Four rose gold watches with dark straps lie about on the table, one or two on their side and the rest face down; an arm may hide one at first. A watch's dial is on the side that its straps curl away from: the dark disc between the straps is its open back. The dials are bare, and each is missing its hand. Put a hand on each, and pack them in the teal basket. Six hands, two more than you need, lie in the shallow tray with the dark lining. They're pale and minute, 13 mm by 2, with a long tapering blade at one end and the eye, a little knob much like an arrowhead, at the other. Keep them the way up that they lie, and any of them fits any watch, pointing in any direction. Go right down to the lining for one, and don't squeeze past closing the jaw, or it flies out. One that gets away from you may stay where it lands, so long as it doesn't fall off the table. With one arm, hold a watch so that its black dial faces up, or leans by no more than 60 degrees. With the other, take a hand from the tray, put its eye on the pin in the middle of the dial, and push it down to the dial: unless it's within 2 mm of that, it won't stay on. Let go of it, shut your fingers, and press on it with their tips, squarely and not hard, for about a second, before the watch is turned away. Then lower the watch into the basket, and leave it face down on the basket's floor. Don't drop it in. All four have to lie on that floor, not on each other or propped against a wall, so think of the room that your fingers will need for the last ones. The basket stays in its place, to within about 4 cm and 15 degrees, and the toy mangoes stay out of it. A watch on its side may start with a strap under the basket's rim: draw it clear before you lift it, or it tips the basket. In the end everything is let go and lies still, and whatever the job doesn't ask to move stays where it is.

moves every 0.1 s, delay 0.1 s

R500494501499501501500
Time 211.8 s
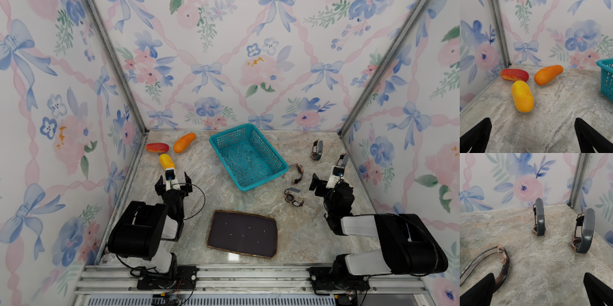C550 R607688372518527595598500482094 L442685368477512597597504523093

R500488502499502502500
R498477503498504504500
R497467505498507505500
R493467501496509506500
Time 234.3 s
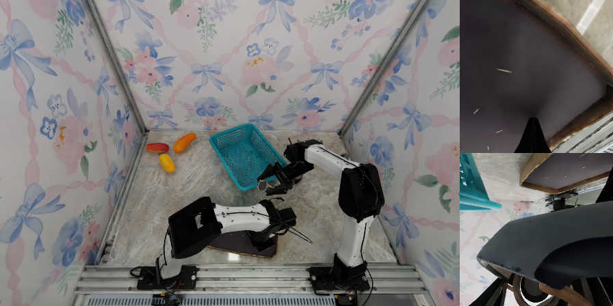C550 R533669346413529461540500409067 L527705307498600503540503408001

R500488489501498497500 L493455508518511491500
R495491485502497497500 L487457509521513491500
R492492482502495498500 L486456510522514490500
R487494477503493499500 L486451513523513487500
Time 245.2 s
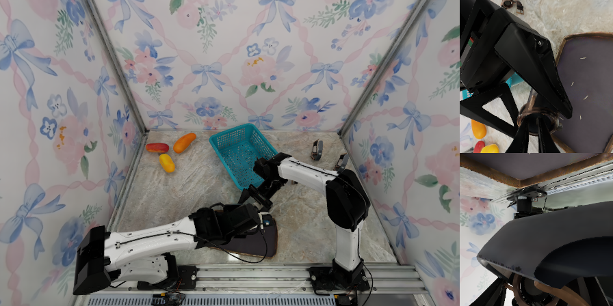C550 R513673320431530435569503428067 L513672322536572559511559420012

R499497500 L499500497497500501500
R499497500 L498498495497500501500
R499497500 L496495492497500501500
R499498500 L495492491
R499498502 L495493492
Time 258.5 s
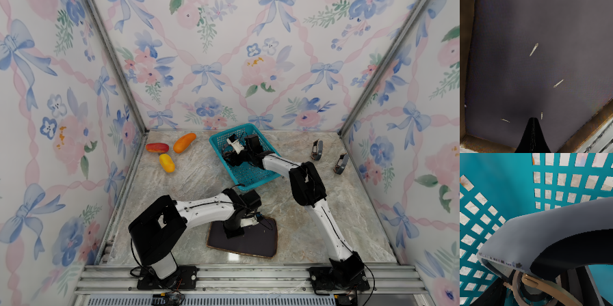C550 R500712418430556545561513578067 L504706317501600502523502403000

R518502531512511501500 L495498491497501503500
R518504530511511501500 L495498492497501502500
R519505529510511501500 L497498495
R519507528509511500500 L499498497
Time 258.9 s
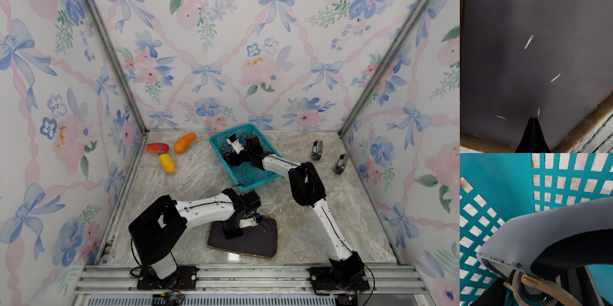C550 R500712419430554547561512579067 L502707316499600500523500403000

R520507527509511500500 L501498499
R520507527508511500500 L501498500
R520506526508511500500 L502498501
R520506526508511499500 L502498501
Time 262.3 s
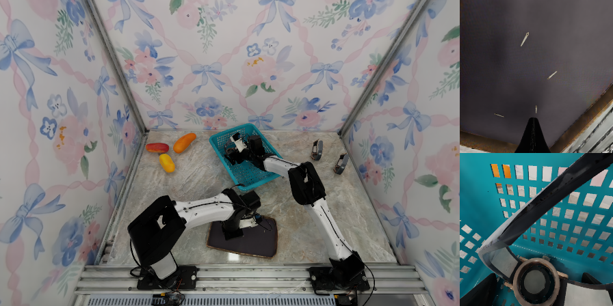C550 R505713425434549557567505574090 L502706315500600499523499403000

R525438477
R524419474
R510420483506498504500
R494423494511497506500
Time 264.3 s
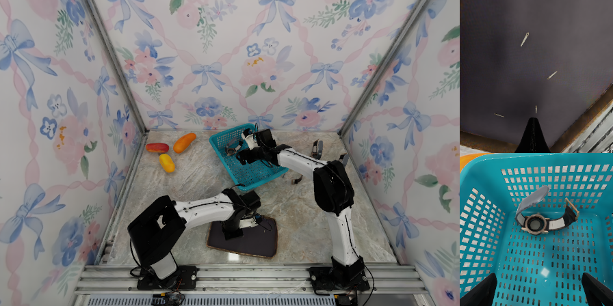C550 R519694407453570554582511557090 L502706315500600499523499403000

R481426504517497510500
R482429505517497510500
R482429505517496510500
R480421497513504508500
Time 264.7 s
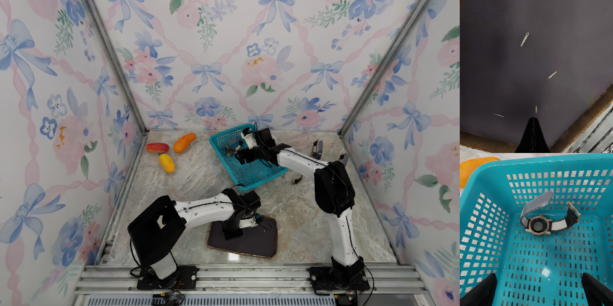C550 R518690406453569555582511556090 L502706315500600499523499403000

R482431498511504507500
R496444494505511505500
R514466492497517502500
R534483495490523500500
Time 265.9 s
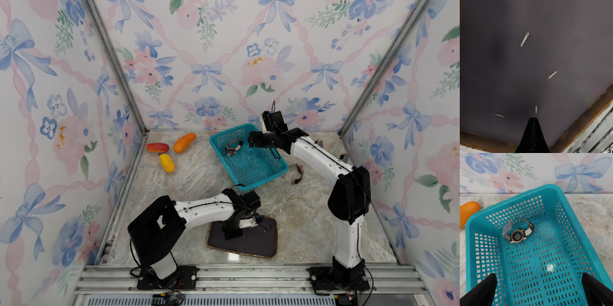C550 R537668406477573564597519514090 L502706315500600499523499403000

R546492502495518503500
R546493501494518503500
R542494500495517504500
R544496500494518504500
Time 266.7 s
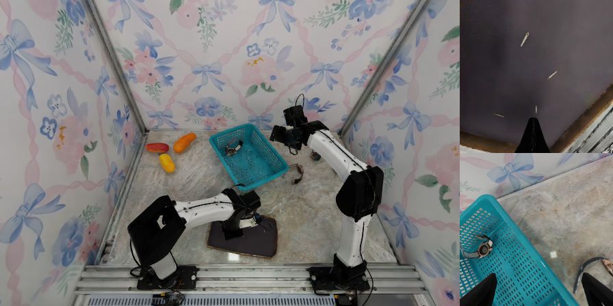C550 R562669408494581558594524476090 L502706315500600499523499403000

R533502496495516502500
R536509495493518502500
R536516493491521502500
R537520491490524502500
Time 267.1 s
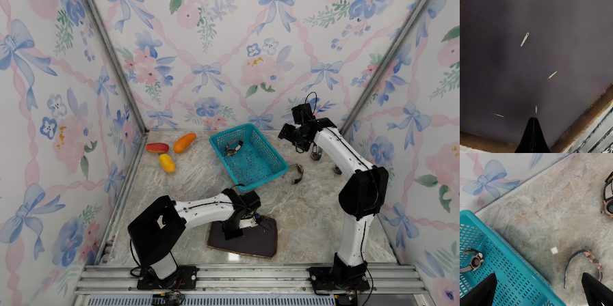C550 R572669406501584554587525458090 L502706315500600499523499403000

R539526491488526502500
R535536488486526501500
R530542486484526501500
R522546482483526501500
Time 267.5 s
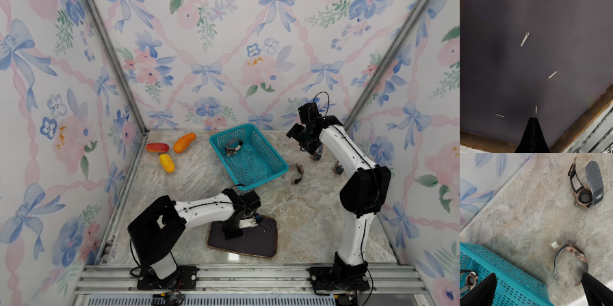C550 R582674404510589544573524436090 L502706315500600499523499403000

R517545480484527500500
R512547478484527499500
R509548476484526499500
R507538481487520498500
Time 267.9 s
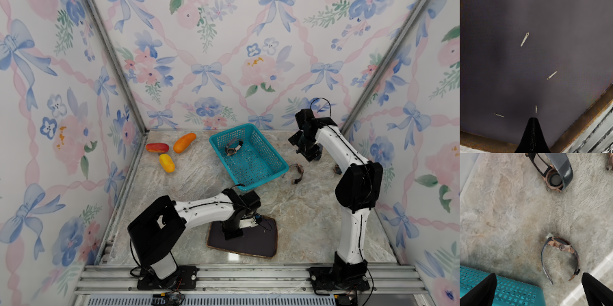C550 R585684399517594529554515417090 L502706315500600499523499403000

R506536483488516497500
R503533485490513497500
R502532486491511496500
R501532486491509496500
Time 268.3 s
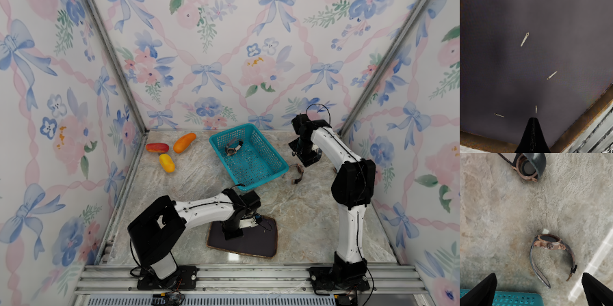C550 R586690397520596520541511409090 L502706315500600499523499403000

R503528487492506496500
R504528487491504496500
R506529487492503496500
R506530488492502495500
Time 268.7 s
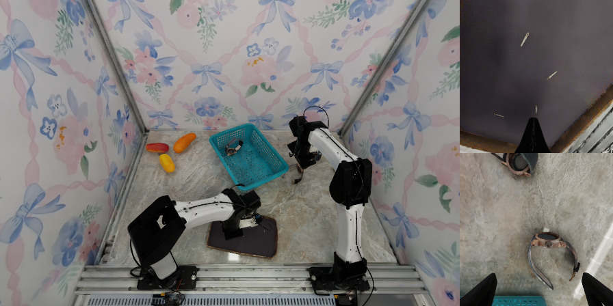C550 R585693396520596518536510407090 L502706315500600499523499403000

R506531488492502495500
R505529490493502496500
R505529491493501496500
R505527491493501496500
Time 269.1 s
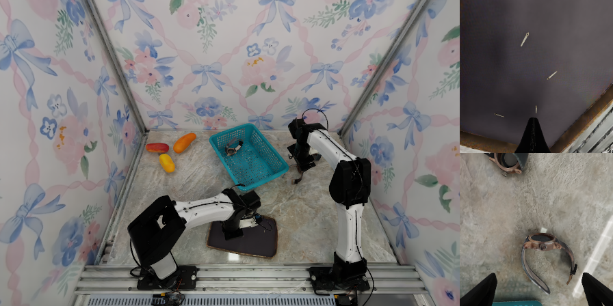C550 R585696395521596515534507406090 L502706315500600499523499403000

R504525492493500496500
R504522492494500496500
R504521492494500496500
R505521492494500496500
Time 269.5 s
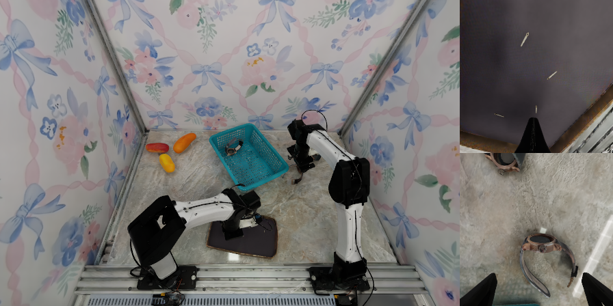C550 R585697395522596515534507406090 L502706315500600499523499403000

R505520491494500496500
R504518492494500496500
R502511495496500497500
R501503498
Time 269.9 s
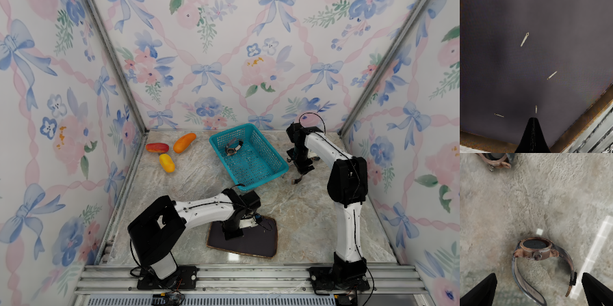C550 R586703393525596511534502406090 L502706315500600499523499403000

R501498498
R501497498
R501497498
R501497498
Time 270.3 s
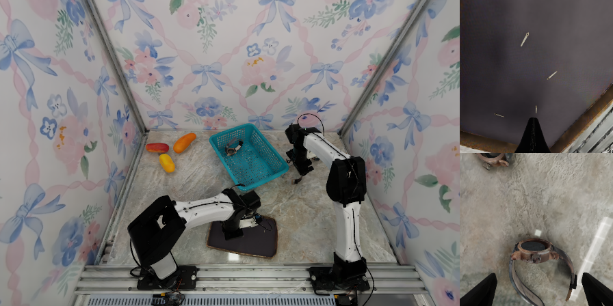C550 R586703393525596510534501406090 L502706315500600499523499403000

R501498499
R500498499
R500498500
R500497500
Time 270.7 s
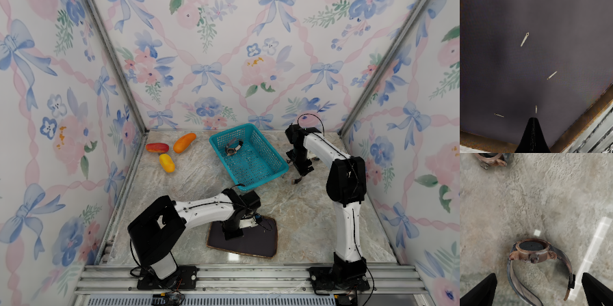C550 R586703393526596510534500406090 L502706315500600499523499403000

R500498500
R500498501
R500498501
R500498501
R500498501
R500498501
R500498501
R500498501
R500498501
R502503502501502501500
R505508503501505501500
R506513503501505501500
R506517503501504501500
R505518503
R504517503
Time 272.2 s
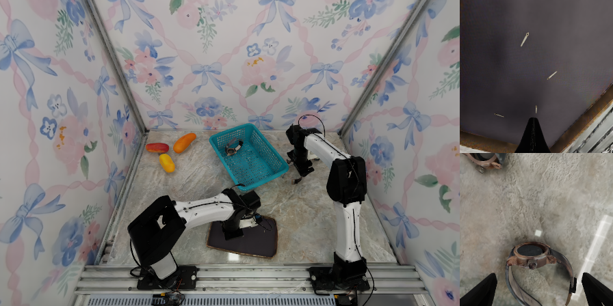C550 R588705393526596509531501405090 L502706315500600499523499403000

R503516504
R503518503
R503518503
R502517503
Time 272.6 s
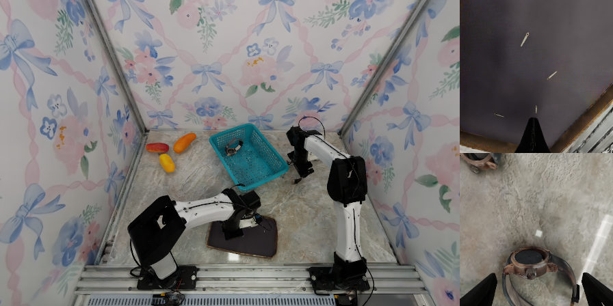C550 R588707393526596510530502405090 L502706315500600499523499403000

R503518503
R502517502
R502516501
R501515501
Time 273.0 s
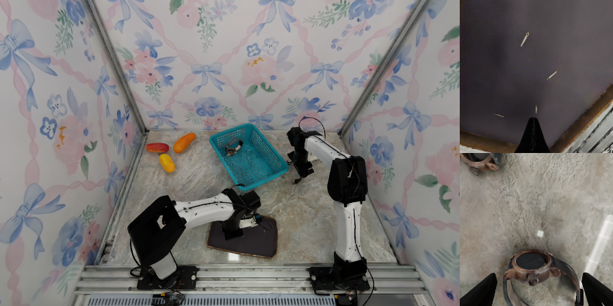C550 R589707394525596511530503405090 L502706315500600499523499403000

R501515500
R501515500
R501515500
R501515499
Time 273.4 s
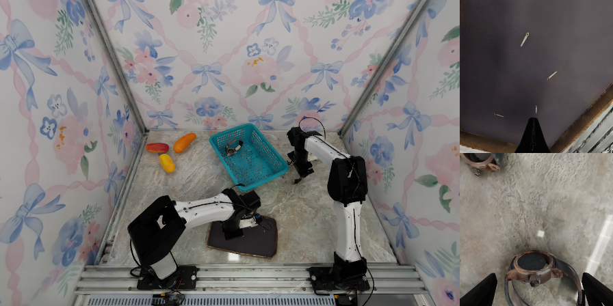C550 R589708394525596512529504405090 L502706315500600499523499403000

R501512498
R500506499
hold
R498498501
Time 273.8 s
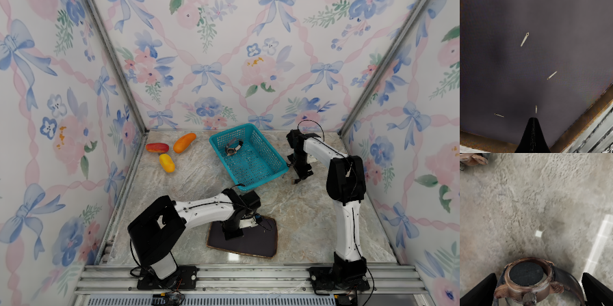C550 R589711394526596509529501404090 L502706315500600499523499403000

R499498501
R499498501
hold
R499498501
R500498501
hold
R500498501
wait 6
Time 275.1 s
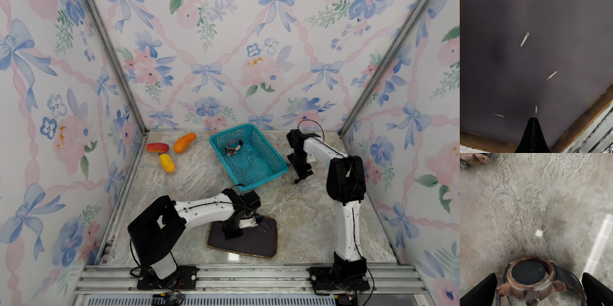C550 R589711394525596510530502405090 L502706315500600499523499403000

hold
R500499500499500500495
R500499500499500500495
R500500499499500500490
R500503497499500499490
R501504497499500499490
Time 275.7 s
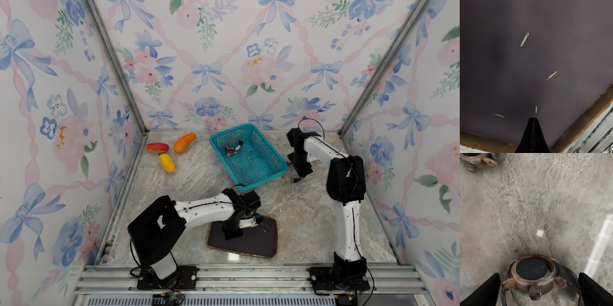C550 R589710395525596510530502405078 L502706315500600499523499403000

R501504498499500499490
R501503497499500499490
R501503497499500499490
R501503497499500499490
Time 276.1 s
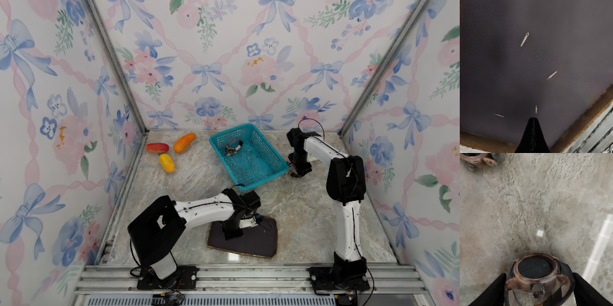C550 R589710395525596511530503405067 L502706315500600499523499403000

R501503497499500499490
R506493496499500499495
R512484496499500499495
R524475491498503499495
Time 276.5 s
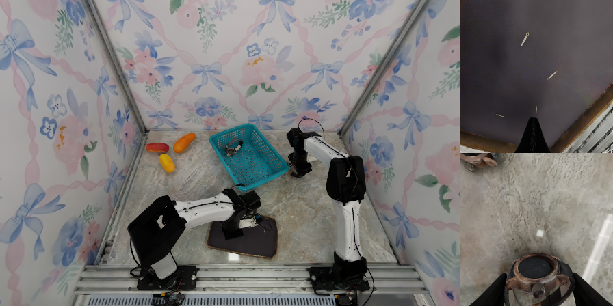C550 R589710395525596510530503405067 L502706315500600499523499403000

R536466487498507499505
R546467490499510500500
R545467496503511500500
R536468502506509500500
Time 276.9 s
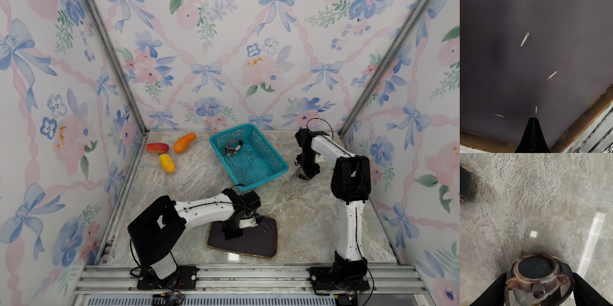C550 R603709390526596500520494402067 L502706315500600499523499403000

R521474506507505500500
R510481508508503500500
R504486509508501500500
R503491510508500500500
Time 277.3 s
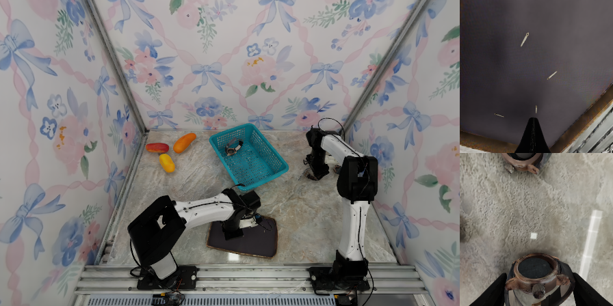C550 R609710390526596498515494401067 L502706315500600499523499403000

R503488511508500500500
R502491512508500500500
R503494511507500500500
R502494510507500500500
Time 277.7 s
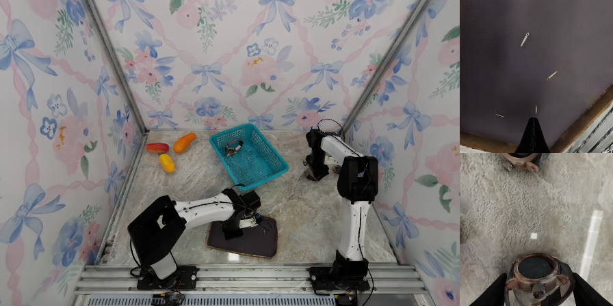C550 R609710389527596499515495401067 L502706315500600499523499403000

R503497510506500500500
R503500510506500500500
R503502510506500500500
R503504510506500500500
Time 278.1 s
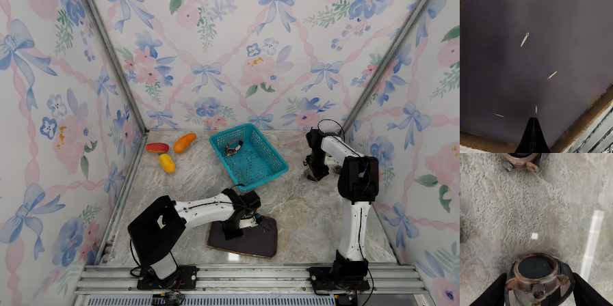C550 R609710389526596500515496401067 L502706315500600499523499403000

R503505511505500500500
R502506511505500500500
R503506510505501500500
R503506510505501500500
R503506510505500500500
R503506511505501500500
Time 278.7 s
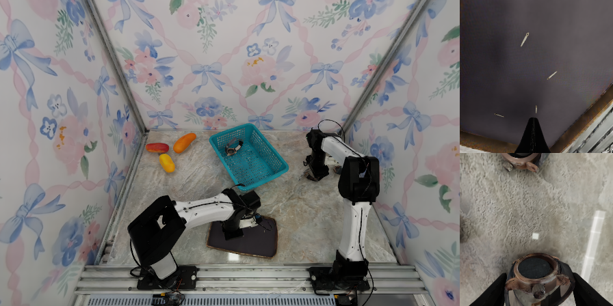C550 R609710389526596501515497401067 L502706315500600499523499403000

R503506511505501500500
R503506511505501500500
R503506511505501500500
R503506511505501500500
R503502511505501500526
R503499511505501500526
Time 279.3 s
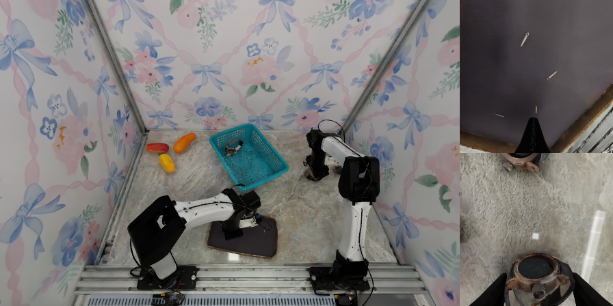C550 R609710390526596501515497401076 L502706315500600499523499403000

R502497510504500500517
R502495507503500500500
R501495507503500500500
R501495507503500500500
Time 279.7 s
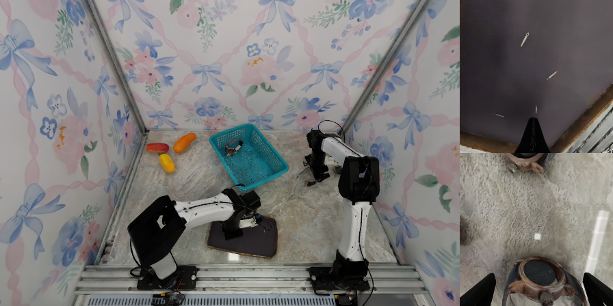C550 R609711391526596503515499401092 L502706315500600499523499403000

R501484508504500500500
R501474508504499500500
R507452508506496500500
R513432507507493499500
R521417502508488498500
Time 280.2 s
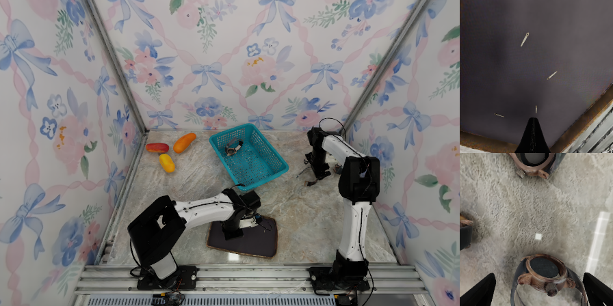C550 R610706392526596504518500402092 L502706315500600499523499403000

R517427500508490499500
R518424496508487498500
R515433493505481497500
R514435491503476496500
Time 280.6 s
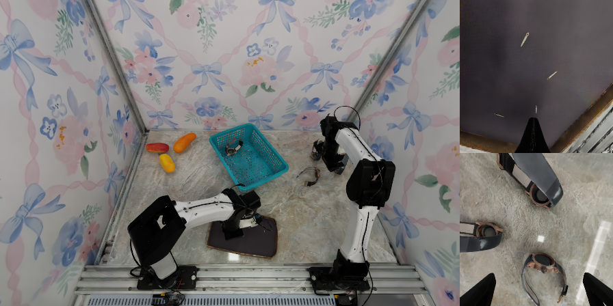C550 R617688392527596512528504404092 L502706315500600499523499403000

R510442491502473495500
R506449492501471495500
R499460494499471495500
R496468496498471495500
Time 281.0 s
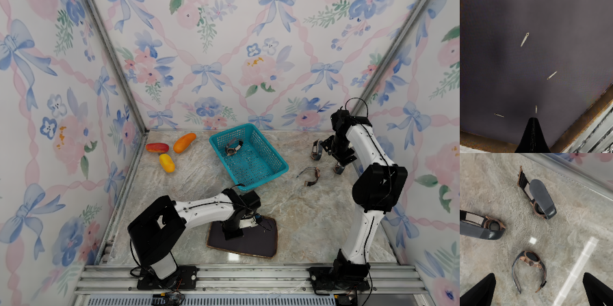C550 R620678389528595515552498414092 L502706315500600499523499403000

R493475497497471495500
R491477498497471496500
R490479498497471496500
R489480499497471496500
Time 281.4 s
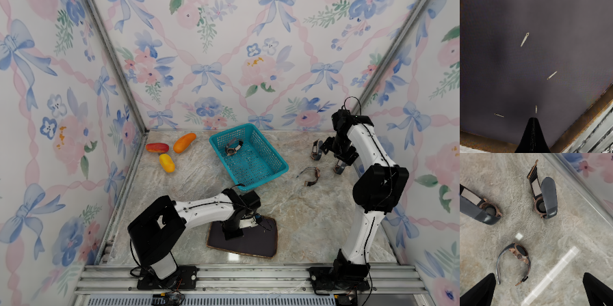C550 R620678387527595512572488431092 L502706315500600499523499403000

R487482500497471496500
R486485499496471496500
R487488499496472496500
R489490499495472496500
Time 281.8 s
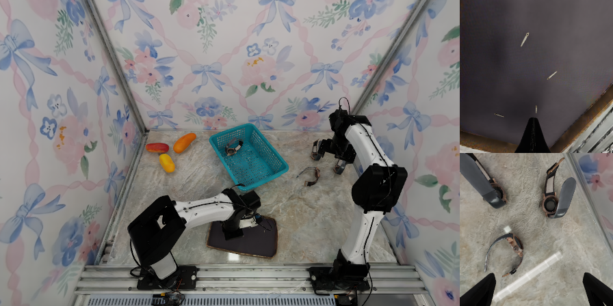C550 R617678387527595512587481454092 L502706315500600499523499403000

R491492498494472496500
R492493499494472496500
R493495499493472496500
R494497499493472496500
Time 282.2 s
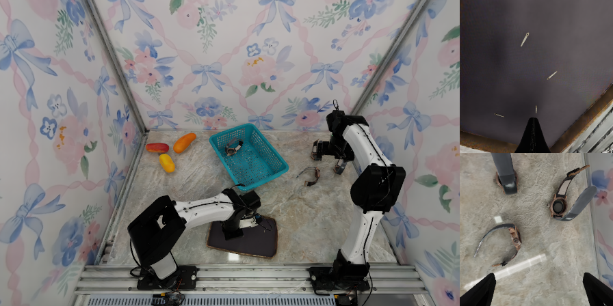C550 R615679386527596511595476480092 L502706315500600499523499403000

R497498499492472495500
R499500500492472495500
R502500500492471494500
R504500501491471494500
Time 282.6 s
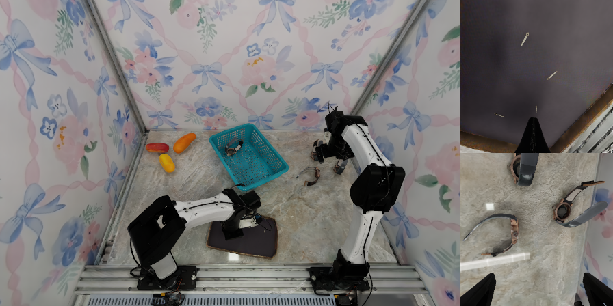C550 R616679386528596510595471508092 L502706315500600499523499403000

R506500502492471494500
R508499504492472494500
R508498504492472494500
R510498505492472494500
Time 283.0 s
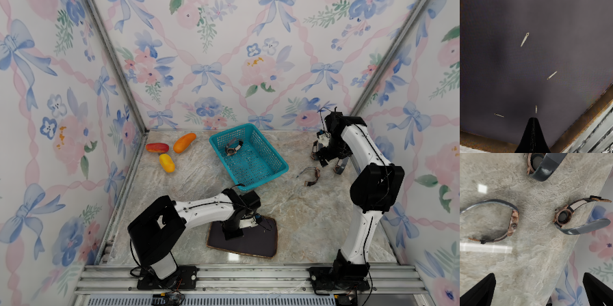C550 R617680385530595508588469537092 L502706315500600499523499403000

R510498506492472495500
R510497507493472495500
R507496508493472495500
R505496509494472496500
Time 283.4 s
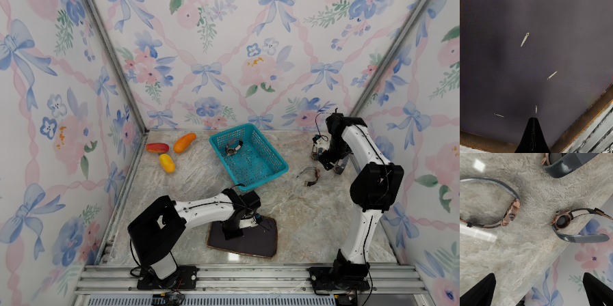C550 R620682385532594506573471562092 L502706315500600499523499403000

R501497510494472496500
R498499510494472497500
R495501511494472497500
R491503511493472498500
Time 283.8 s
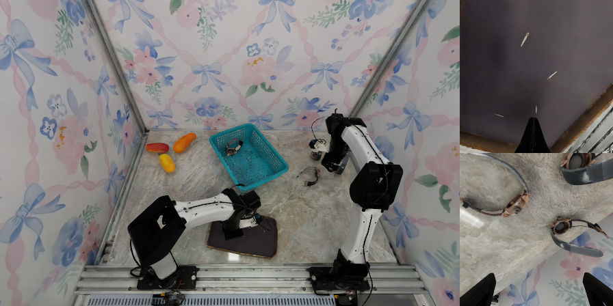C550 R621683386533594506554476581092 L502706315500600499523499403000

R488505510493472498500
R484507510492472499500
R480508510493471499500
R479510509492471499500
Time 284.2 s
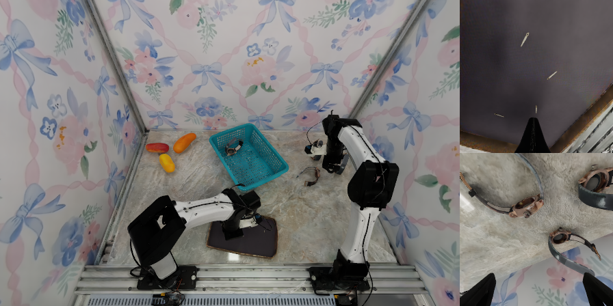C550 R618686388533594506531484594092 L502706315500600499523499403000

R478513508492472500500
R477517507491472500500
R483514505494480501500
R484514504495483501500
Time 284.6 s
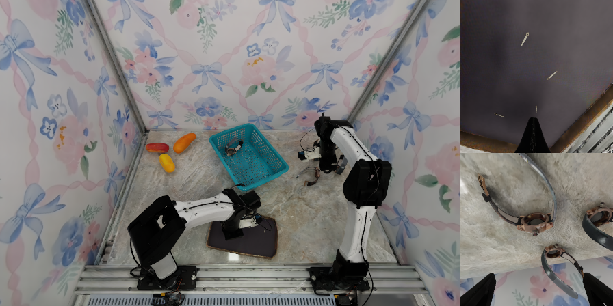C550 R612691389533594505505492600092 L502706315500600499523499403000

R486513503496486502500
R486513503496486502500
R486512503497489502500
R488511503498492502500
